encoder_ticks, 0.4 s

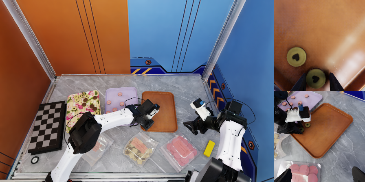R joints -32 71 58 -60 -47 -66, 271 -331 192, 57 51 -64, 66 -76 -1, 93. L joints -52 133 104 -34 -1 -3, 343 -126 22, 29 -33 -90, -76 -65 0, 37. Camera -128 -62 881, 64 0 -77, 0 -100 -1
1682,2858,2713,1361,1512,1299,93,1456,3560,3227,1657,2038,2019,37

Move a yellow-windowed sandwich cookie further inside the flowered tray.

1682,2858,2713,1361,1512,1299,93,1457,3537,3272,1587,2037,2019,37
